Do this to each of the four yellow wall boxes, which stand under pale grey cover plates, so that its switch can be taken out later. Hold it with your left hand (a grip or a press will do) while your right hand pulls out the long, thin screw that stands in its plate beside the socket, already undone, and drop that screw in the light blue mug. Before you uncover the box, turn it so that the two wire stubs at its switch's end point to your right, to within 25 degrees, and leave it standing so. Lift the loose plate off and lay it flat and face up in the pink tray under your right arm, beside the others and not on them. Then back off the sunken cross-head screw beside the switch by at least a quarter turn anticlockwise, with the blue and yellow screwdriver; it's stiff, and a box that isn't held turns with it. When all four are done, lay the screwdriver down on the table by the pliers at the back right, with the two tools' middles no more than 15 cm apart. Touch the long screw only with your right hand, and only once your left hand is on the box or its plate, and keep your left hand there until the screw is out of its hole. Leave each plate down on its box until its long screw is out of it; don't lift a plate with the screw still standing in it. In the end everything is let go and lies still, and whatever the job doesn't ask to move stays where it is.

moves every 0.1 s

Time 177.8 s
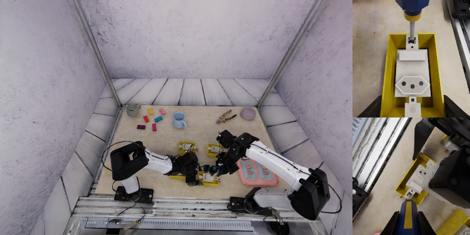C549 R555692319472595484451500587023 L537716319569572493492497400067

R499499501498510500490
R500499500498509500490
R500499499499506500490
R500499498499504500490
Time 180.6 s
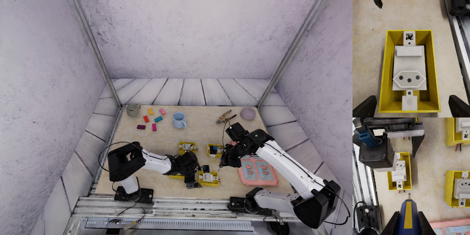C549 R560681328468595504521503598022 L534713318567573491491496400088

R524500558503559499490 L493455522499509500500
R523501557504559499490 L503464551499509499500
R522500555505559499490 L508478566499509500500
R520500551506559499490 L509495573498509502500
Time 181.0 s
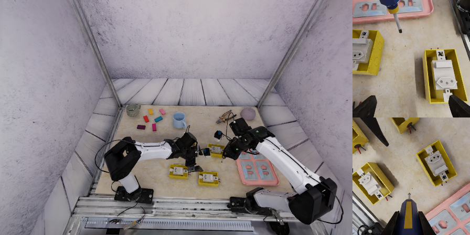C549 R567682341477596519570502572022 L537701339570571492489499401088

R521499549506560499490 L508504572496508504500
R521500548506561500490 L519504564497507502500
R522501548506561500490 L529502558498506500500
R520501545507557499490 L531505531498506500500
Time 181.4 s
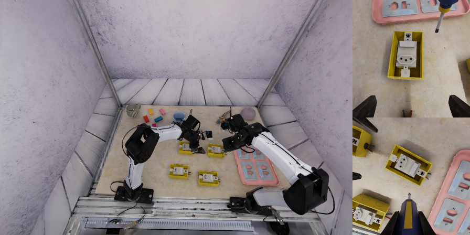C549 R571684351492596526597501525022 L545702364569572491488499401088

R518501542507552499490 L527508509498505500500
R513499535507538498490 L513507494497504501500
R509498528506525498490 L507503491497504501500
R507496520506515498490 L504500495498502500500
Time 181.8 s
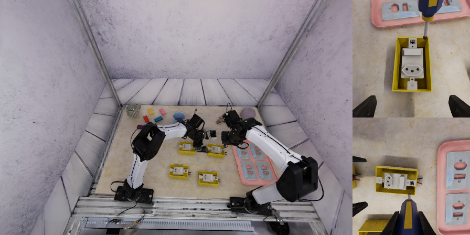C549 R573686358502596526600500492023 L550704365568572489485498401088

R506496515506509498490 L502499498
R506496512506506498490 L502500498
R505496511506505497490 L502500498
R505496511506504497490 L502500498
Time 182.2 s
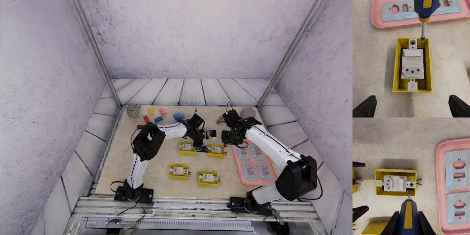C549 R574686359503596527599500487023 L550704365569572488485498401088

R505496511506503497490 L501500498
R503497510505502498490 L500501498
R502498507504502499490
R501499504
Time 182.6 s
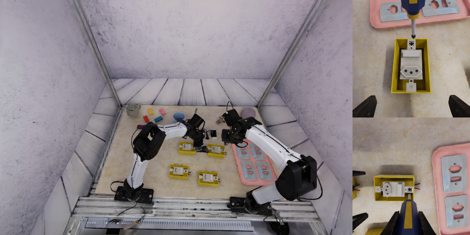C549 R575685361506595531599499485023 L550704364568572487484497401088

hold
hold
hold
hold
R500501498
hold
hold
R500501498
R500501498
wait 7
R499503500 L507505502
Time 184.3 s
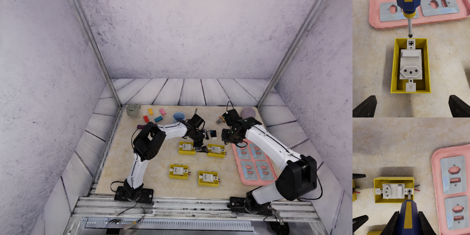C549 R575685362506595532599499484023 L550704364568572487484497401088

R499505501 L514511503501500498500
R499507501 L518520502
R499508501 L517526501
R499505502 L512525500500499500500
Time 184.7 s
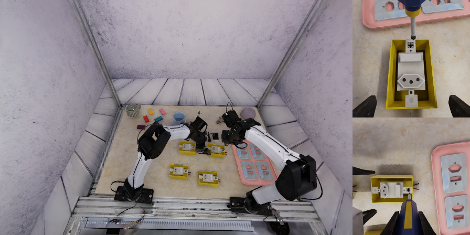C549 R575687360507595530599498484023 L555711364568572485482497402088

R498502503 L506522500
R498499505 L502513502
R498498505 L500507502
R498498504 L498506501
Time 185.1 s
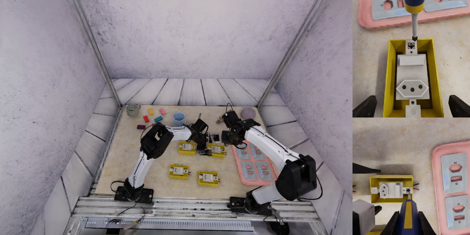C549 R575688360507595530599498484023 L557714364569571485481498402088

R498499504 L497507500499498502500
R499499503 L496508499499498502500
R499499502 L496508499499498502500
L496508499499498502500
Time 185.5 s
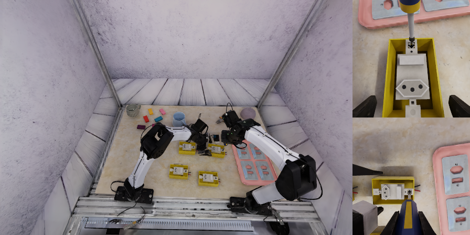C549 R575688361506595531599499484023 L556715364569571486482497402088

L497505500
L499502501500499501464
L500501501500499501464
L500500501500500500480
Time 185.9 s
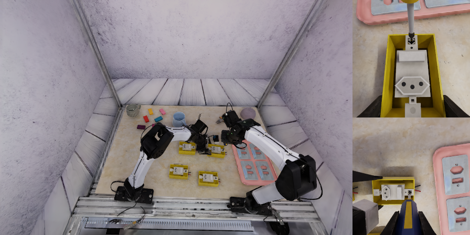C549 R575688361506595531599499484023 L556716364568572486483497401067

L500501500500500500486
L500500500500500500486
L500500500500500500486
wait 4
R500502501500499500490
R500505501501498500490
R500507501
R500508502
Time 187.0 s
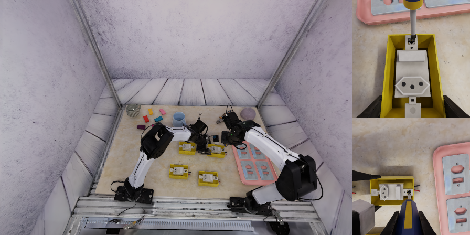C549 R575689361506595531599499485023 L556716364569571486483497401067

R499507504
R499507504
R499509502
R499509501499499500490
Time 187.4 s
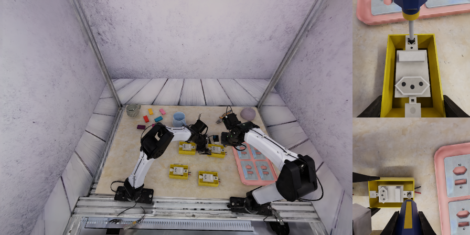C549 R575692361506595532599499485023 L556716364569571486483497401067

R499506501
R499505501
R499505501
R499505501
R499505501
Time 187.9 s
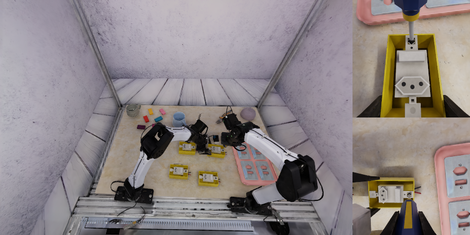C549 R575692361505595532599499485023 L556716364569571486483497401067

R499505501
R499505501
R499505501
R499505501
R496504500499487500490
R492503500499473500490
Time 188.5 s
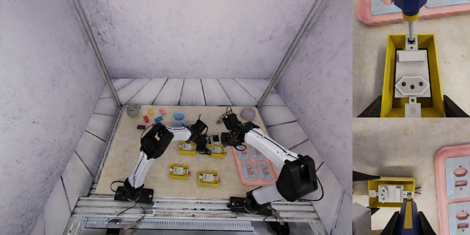C549 R575692361504595532600499491023 L556716364569571486483497401067

R491502499499461500490
R491502497500454501490
R492502496500449501490
R492502494500447501490
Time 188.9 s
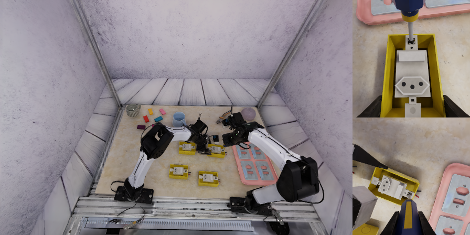C549 R575692362491595531595500530022 L556716364569571486483497401067

R492502493500445501490
R493502491500445500490
R494502491499445500490
R495502490498445500490
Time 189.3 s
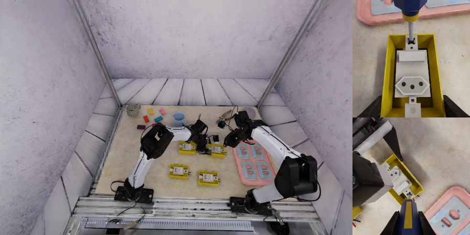C549 R575692362476594523570500571022 L556716364569572486483497401067

R496502489498445500490
R497502488498445500490
R498502487499445500490
R499502487498445499490
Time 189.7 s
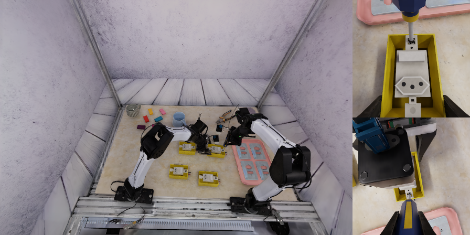C549 R575692362468594509527501596023 L556716364569572486483497401067

R501501487498445500490
R502501488498445500490
R502501490499449500490
R502501492499453500490
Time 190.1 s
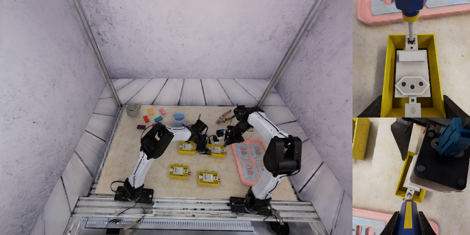C549 R575692363467594492479501598023 L556716364569572486483497401067

R501501495499466499490
R501501499499477499490
R502501500500487498490
R502501500500492498490
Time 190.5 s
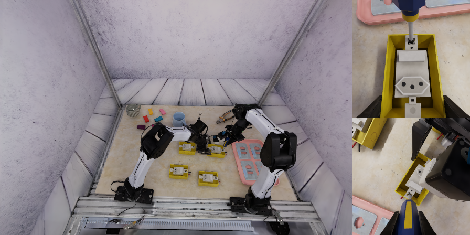C549 R575692363468593485459500591023 L556716364569572486483497401067

R501501501500501497490
R500500503500508497490
R501499502500509497490
R501499500500508498490
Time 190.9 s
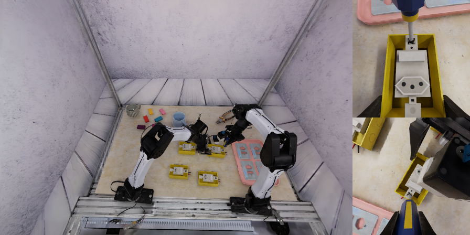C549 R575692363467593486463501593023 L556716364569572486483497401067

R501499499500505498490
R501499499500503498490
R501491496499502498490
R502483493497501498490
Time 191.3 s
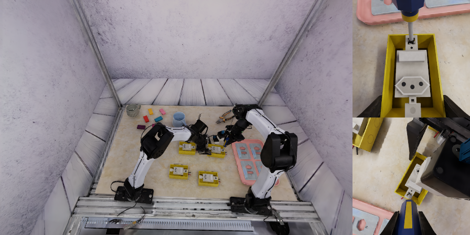C549 R575692363467594487466501594023 L556716364569572486483497401067

R501476497499501498490
R501471500501501498490
R500477499
R500485492497501499490
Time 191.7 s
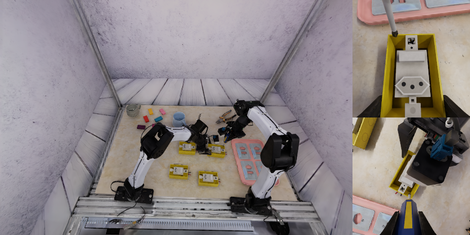C549 R575686366468594492466496594023 L556716364569572486483497401067

R500491487494501499490
R500492487494501499490
R500492488495501499490
R500492488495501499490
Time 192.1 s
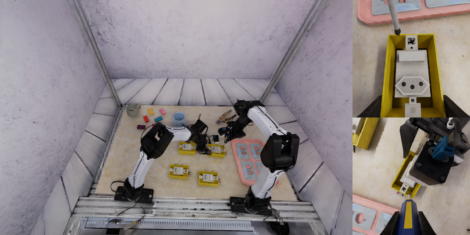C549 R575686366468594491466497594023 L556716364569572486483497401067

R500493490496501499490
R500494491497501499490
R500496494
R499497496
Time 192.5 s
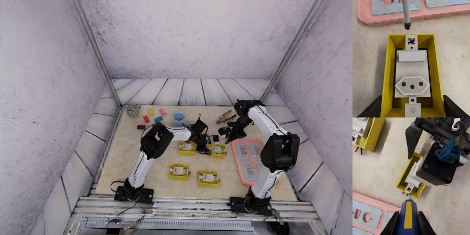C549 R575685363469594488467501594023 L556716364569572486483497401067

R499497498
R499498500
R499498501
R499498501
R499498501
R499498501
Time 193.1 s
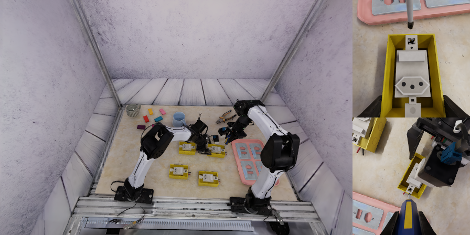C549 R575685363469594488467502594023 L556716364569572486483497401067

hold
hold
hold
hold
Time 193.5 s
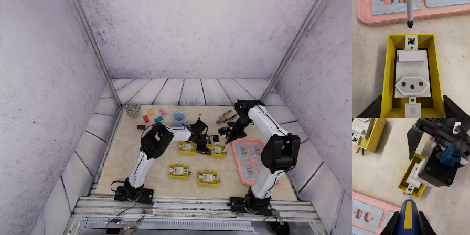C549 R575684363469594488467501594023 L556716364569572486483497401067

R499498503500511501490 L500500500500500500523
R497495505499523502490 L500500500500500500523
R497492515497529506490 L500500500500500500517
R497491523495530511490
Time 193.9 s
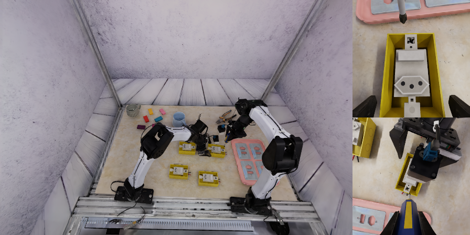C549 R575682365467594494483500599022 L556716364568572486484497401088

R500496548495522518490 L494490498499501501500
R504500571496515522490 L488481495497501503500
R508514589497513526490 L479461496498502502500
R509523592498514529490 L475439499500503499500
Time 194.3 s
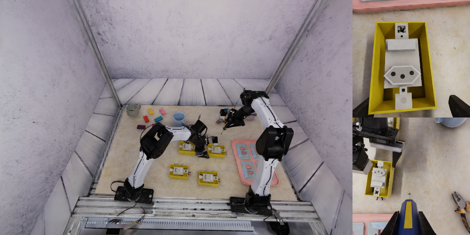C549 R578681389451587504502497600023 L551716361563575481483490402088

R508528579500518530490 L466426507503502495500
R507528570501521531490 L458427511505501494500
R505526545499517525490 L464445511505500494500
R505522534499513518490 L471464508503500496500
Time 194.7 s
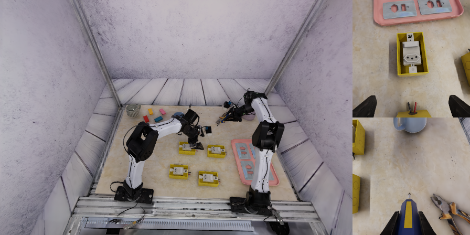C549 R582690408435574515521499598023 L541696366568572486484496401088

R503515520499507512490 L484483501
R501510513500504509490 L491492497
R500508508500502507490 L495491497
R501508507499502506490 L497490498
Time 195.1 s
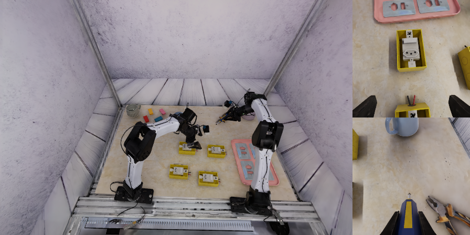C549 R582692410432571518524499597023 L538696365567573485484494401088

R501509505499502505490 L497489500502501498500
R502509505498502505490 L498489500502501498500
R502509503498501504490 L498489500502500498500
R501509502498501503490 L499490501
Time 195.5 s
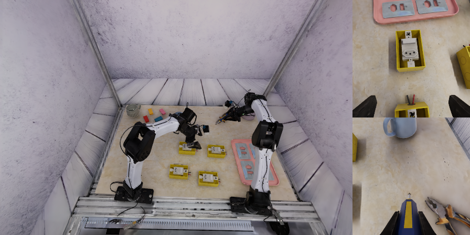C549 R583693412430569518526501597023 L538694365567572485483495402088

R500504500 L499493501
R499498500 L500498501
R499498499
R499498498 L500502501
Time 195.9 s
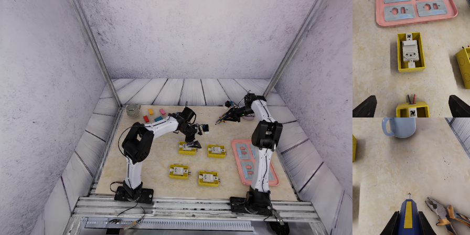C549 R583694412429568518526501597023 L538693365568572486483496402088

R499499498
R500499498
R500497499
R500496500
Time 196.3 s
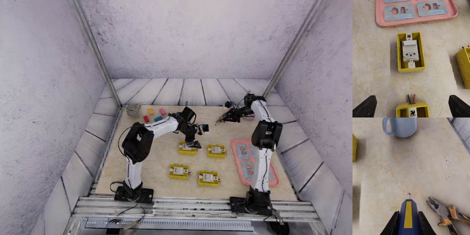C549 R583695412429568518526502597023 L538693365568572486483496402088

R500496500
R500496500
R500496500
R500496500
R500496500
R501496500
R501496500
R501497500
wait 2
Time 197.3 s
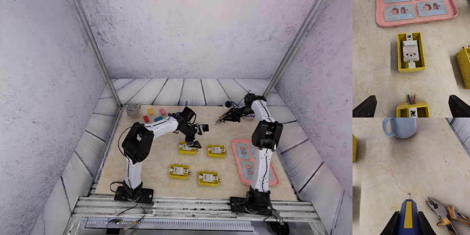C549 R583694412429568518526502597023 L538693365568572486483496401088

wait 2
R501508503502500499490
R501517505503500499490
R501525502501500499490
R500529499499500500490
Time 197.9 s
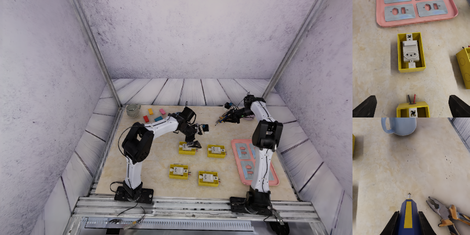C549 R583698411429568518526501597023 L538693365568572486483497401088

R500521500499500500508
R500513501
R501506503
R501506502
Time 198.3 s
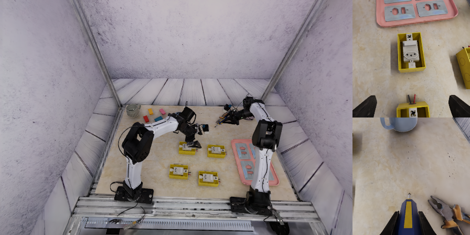C549 R583701411429568518526501597023 L538693365568572486483497401088

R501506501
R506511499501499500500
R513516498502498499500
R519523496
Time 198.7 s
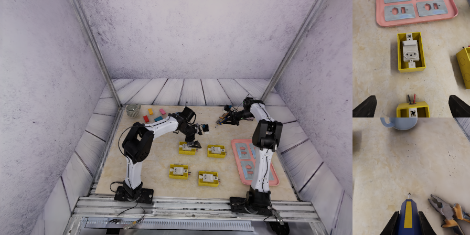C549 R584702411429568518525500597023 L538693365568572486483496402088

R524526495
R524532495
R521537495
R518544495
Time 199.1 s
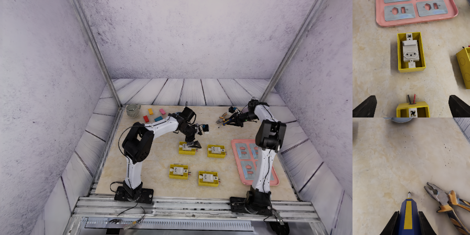C549 R591704411429567521526496597023 L538693365568572486483496402088

R516552495497499500500
R513557493495500499500
R510560491492500498500
R505550491492499498500
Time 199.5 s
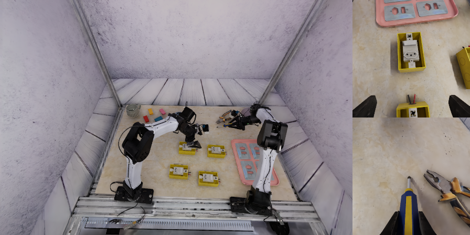C549 R596712410428566523528497596023 L538693365568572486483496402088

R502538493494498498500
R500530493495498498500
R500528493494498498500
R500528493494499498500
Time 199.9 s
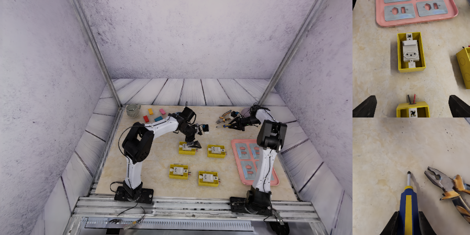C549 R596714410428566523527497596023 L538693365568572486483496402088

R500528493494499499500
R500525493494499499500
R499519494495499499500
R499508496
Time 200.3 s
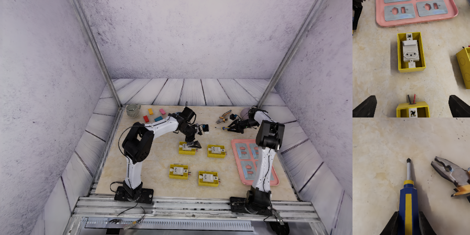C549 R596721409429567519527501596023 L538693365568572486483496402088

R499500498
R499498499
R499498499
R499497499
R499497499
R499497499
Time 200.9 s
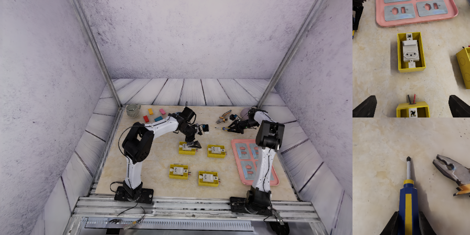C549 R596721408429568518527502596023 L538693365568572486483496402088

R499497500
R499497500
R499497500
R499498500
R500498500
R500498500
R500498500
R500498500
R500498500
R500498500
R499499500501500500526
R499500500501500500526
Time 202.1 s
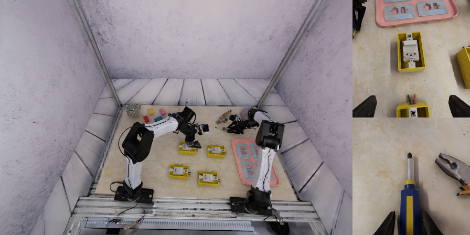C549 R596722407429568517526504596040 L538693365568572486483496402088

R500498501502500500515
R501493505503500500500
R501482503502501501500
R500472501500501501500
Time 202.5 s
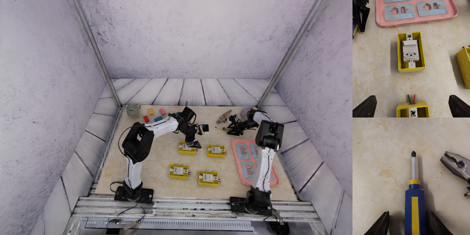C549 R595723406429569515526506596048 L538693365568572486483496402088

R501459501
R501447505504500501500
R502440495506500501500
R502438483507500501500
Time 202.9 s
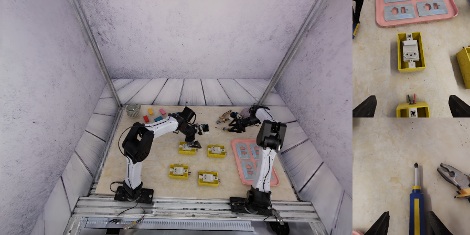C549 R595711404429569515525505597048 L538693365568572486483496402088

R502450477505501501500
R503464480504502501500
R504482491503502501500
R506494498
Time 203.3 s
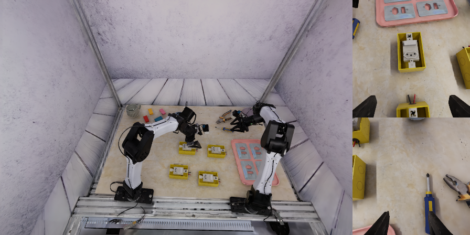C549 R593700397429569515524503597048 L538693365568572486483496402088

R507498503502502501500
R507497504502502501500
R507496504502502502500
R506496504502502502500
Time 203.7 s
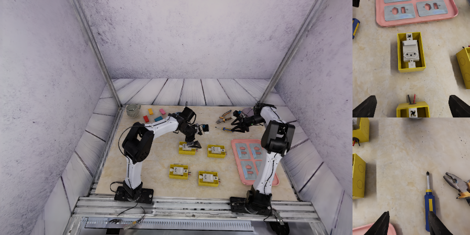C549 R595701397430569516525503597048 L538693365568572486483496402088

R503496504
R499496504
R498497504
R498497504
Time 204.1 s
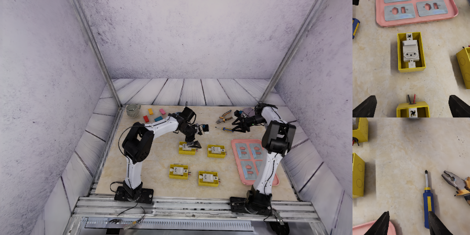C549 R595700397429569517526503597048 L538693365568572486483496401088

R498497503
R498499502
hold
hold
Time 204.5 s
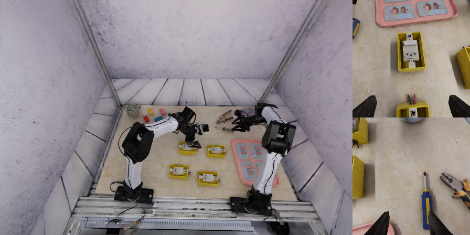C549 R595699398429568518526502597048 L538693365568572486483496401088

hold
hold
hold
hold
